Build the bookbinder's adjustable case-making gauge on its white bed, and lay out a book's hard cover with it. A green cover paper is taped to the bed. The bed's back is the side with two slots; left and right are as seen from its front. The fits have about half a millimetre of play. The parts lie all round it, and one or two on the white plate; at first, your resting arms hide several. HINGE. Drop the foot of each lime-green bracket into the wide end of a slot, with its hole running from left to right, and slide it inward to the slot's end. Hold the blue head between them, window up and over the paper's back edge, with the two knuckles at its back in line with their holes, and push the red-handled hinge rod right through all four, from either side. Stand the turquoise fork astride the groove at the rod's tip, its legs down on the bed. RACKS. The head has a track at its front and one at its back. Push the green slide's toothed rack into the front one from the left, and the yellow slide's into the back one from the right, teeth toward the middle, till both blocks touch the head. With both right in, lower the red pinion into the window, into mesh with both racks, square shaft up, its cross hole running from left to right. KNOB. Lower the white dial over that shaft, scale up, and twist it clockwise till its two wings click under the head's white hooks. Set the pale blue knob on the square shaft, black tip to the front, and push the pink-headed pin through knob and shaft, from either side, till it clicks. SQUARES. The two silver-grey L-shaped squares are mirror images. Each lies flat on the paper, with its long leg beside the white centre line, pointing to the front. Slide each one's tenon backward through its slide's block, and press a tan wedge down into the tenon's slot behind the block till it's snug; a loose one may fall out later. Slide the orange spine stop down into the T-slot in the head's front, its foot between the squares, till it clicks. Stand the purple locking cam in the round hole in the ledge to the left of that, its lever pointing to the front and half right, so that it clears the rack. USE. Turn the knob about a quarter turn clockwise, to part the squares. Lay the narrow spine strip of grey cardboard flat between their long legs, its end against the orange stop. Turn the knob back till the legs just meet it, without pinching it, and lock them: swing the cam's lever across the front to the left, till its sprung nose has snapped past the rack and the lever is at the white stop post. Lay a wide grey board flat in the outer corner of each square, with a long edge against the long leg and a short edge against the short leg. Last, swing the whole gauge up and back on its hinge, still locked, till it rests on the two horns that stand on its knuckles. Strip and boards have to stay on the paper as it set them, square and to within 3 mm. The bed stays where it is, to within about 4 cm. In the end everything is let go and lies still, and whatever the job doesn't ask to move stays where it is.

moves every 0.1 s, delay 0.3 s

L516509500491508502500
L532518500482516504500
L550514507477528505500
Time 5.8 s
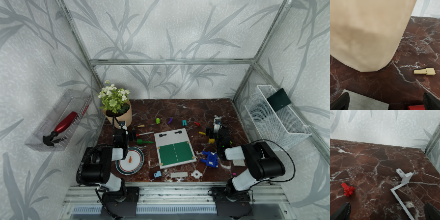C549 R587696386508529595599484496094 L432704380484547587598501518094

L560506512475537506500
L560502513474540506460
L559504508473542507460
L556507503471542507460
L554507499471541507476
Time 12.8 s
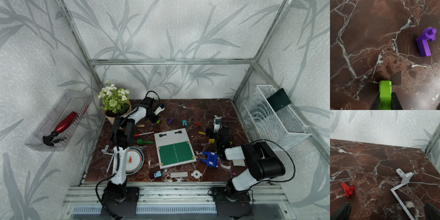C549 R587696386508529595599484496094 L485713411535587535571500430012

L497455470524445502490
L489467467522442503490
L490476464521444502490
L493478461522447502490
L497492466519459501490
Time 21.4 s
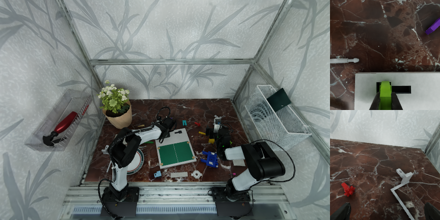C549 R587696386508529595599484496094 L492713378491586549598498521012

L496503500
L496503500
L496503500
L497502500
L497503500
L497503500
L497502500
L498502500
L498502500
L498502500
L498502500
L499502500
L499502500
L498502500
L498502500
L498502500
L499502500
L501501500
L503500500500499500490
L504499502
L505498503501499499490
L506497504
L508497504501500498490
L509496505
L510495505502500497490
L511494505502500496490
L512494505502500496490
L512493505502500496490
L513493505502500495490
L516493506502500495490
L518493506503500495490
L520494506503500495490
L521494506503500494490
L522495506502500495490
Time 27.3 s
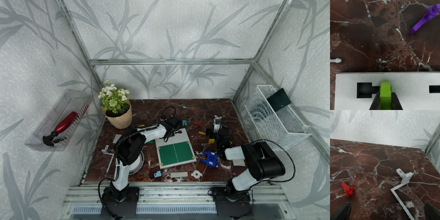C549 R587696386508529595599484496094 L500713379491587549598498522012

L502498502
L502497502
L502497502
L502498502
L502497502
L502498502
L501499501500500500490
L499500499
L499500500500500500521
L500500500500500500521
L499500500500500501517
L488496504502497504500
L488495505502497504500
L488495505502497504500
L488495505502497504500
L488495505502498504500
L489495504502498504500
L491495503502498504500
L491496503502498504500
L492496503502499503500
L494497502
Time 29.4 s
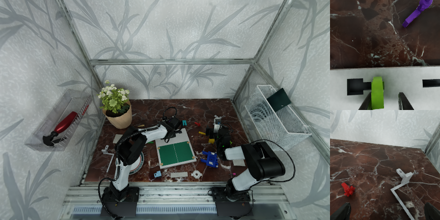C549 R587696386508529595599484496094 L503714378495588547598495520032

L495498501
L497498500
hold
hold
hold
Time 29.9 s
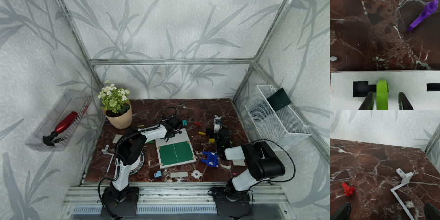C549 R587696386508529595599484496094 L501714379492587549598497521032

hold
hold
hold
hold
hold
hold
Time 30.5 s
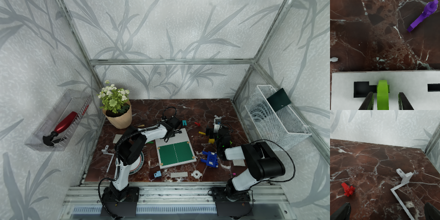C549 R587696386508529595599484496094 L501714379492587549598498520032

hold
hold
hold
hold
R509524478480503503500 L500498497499499500500
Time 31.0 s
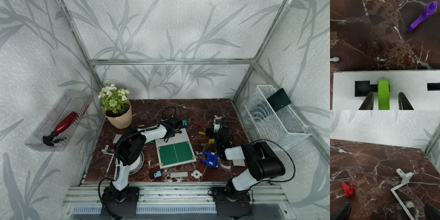C549 R587696386508529595599484496094 L501713379492587549598498520032

R517549456460506507500 L499495495498499501500
R525543443450511512500 L498489491
R528532438447514515500 L499483489498499501500
R524519441448515516460 L501474487497501500500
R522512441448515517460 L502468484496503500500
R520509443449515517474 L486466475493506500500
R518507444450514517495 L469466465489510499500
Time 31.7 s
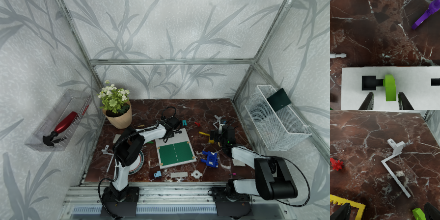C549 R596701375514562577599491490085 L499711376490588547598500521032

R519508448453513516500 L449474456484512500500
R519505452457512515500 L435485454481513501500
R518502462467510512500 L431494453479514502528
R516501471476508509500 L433498450477516502528
R508501480486504506500 L436496451478517500516
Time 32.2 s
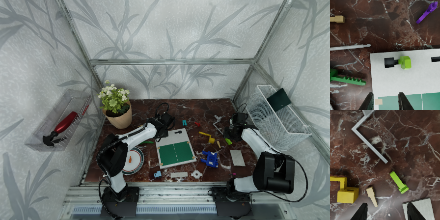C549 R608699365511593535596499473050 L487696367494591541599499515032

R502500489493501504500 L438494453479517499500
R498500493496499503500 L442494457482514499500
R497499495497499502500 L447494462484512499500
R498499495497499502500 L459496472489507498500
R498499495497499502500 L469497481493503498500
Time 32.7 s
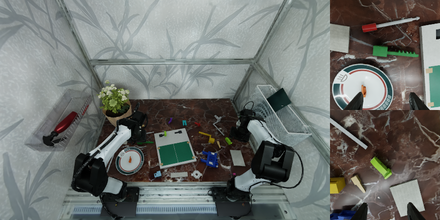C549 R614699360507599515593499463050 L456691353496597523600502506059

R498499495497499502500 L487499489495503497500
R498499495497499502500 L499501493496503497500
R498499496497500501500 L505503496496503497500
R499500497 L506503498497502497500
R499501498 L506503499497502497500
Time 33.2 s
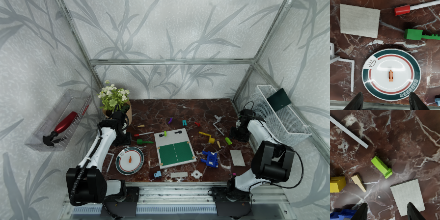C549 R614699360506599515593500464050 L439687345496599515600504504059

L506503499498502497500
L505502499498501498500
L503502500
L502502500
L501501501
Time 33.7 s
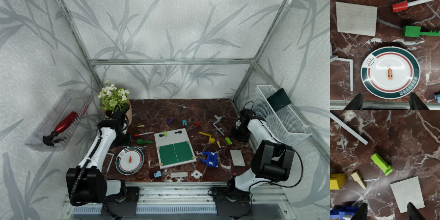C549 R614699359505599512593500464050 L440688345498599514600502503059

hold
hold
hold
hold
hold
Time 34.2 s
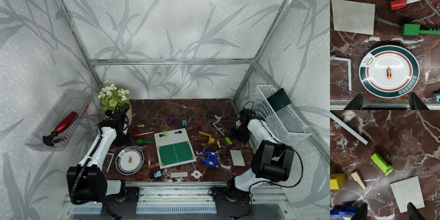C549 R614699359505599512593500464050 L440688344499599513600501502059

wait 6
R498502500492488500500
R496504500483477501500
R495505506474466501500
R492505506469458501500
R493505508468456501482
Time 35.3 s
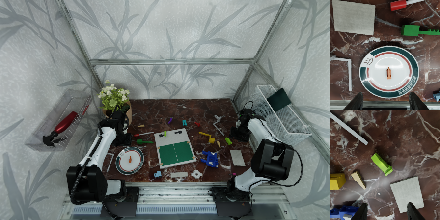C549 R614699360505599510594499467050 L440688345499599513600501503059

R495505507468455501482
R498512507471460500490
R499520507475463500500
R499523496481476500500
R500522488487486500500
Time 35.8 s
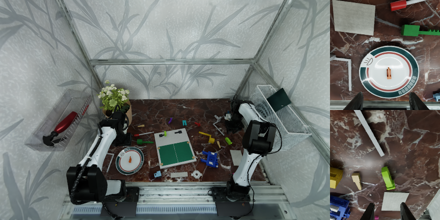C549 R612703375507598482598496517033 L440688345499599513600501503059

R500511484491493500500
R500506485493496500500
R500503488494497500500
R500503488495497500500
R500503489495497500500
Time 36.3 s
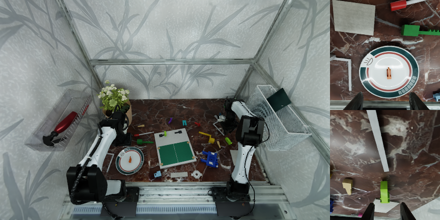C549 R612710377511596472594499534033 L440688345499599513600501503059

R500503488495497500500
R500501491496497500500
R499500493497498500500
R499498495
R499498496
R499498497
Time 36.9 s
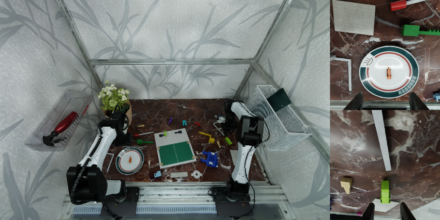C549 R612711375511595470593500536033 L440688345499599513600501503059

R499497498
R499498499
R499498500
R499498500
hold
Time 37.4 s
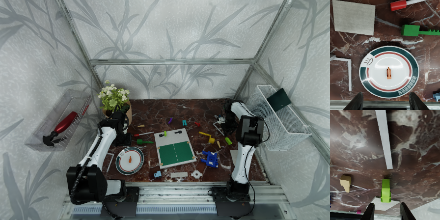C549 R612712374511594468593501537033 L440688345499599513600501503059

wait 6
R501504503502500499500
R502510505504500499500
R503517503504500499500
R505521503504500499500
R505520503504500499500
R506518503504500499500
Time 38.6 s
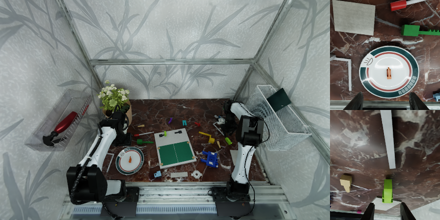C549 R612714373511594467593502537033 L440688345499599513600501503059

R506514503503500500500
R506510502
R505506504
R505504504
R505502506
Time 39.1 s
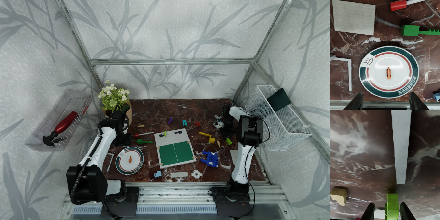C549 R611720370512594467593502538033 L440688345499599513600501503059

R505501506
R505501505
R504501502
R502501501
hold
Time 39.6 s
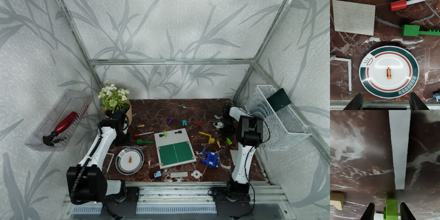C549 R612721371512594468593501538033 L440688345499599513600501503059

hold
hold
hold
R499500499499500500467
R500500499499501500467
R500500499499501500486
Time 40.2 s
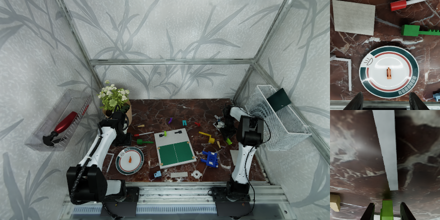C549 R613721372512595469593501537033 L440688345499599513600501503059

R500500500499500500489
R499500500499500500489
R500500500499501500489
hold
hold
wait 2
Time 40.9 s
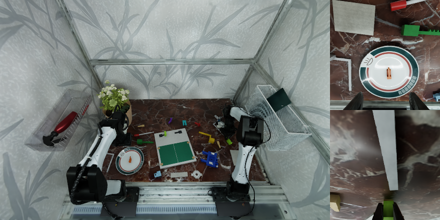C549 R613721372512594469593501537012 L440688345499599513600501503059

R499502499
R499502499
R500502499
R500503499
R499503499
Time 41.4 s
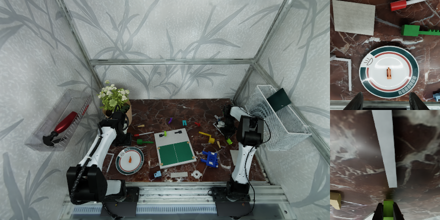C549 R613720372512594469593501537012 L440688345499599513600501503059

R500503499
R500502499
hold
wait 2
R498492499
R496484497499501501490
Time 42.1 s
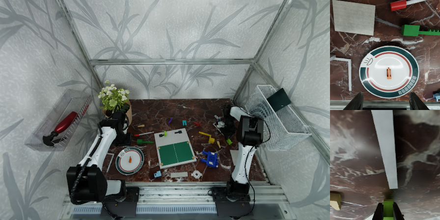C549 R613720371511594469593501537012 L440688345499599513600501503059

R483464504508502503490
R470445512519503504490
R452434523531504505490
R437430531540504506490
R426445536545504507490
R422461539547505508490
R420473539548506509490
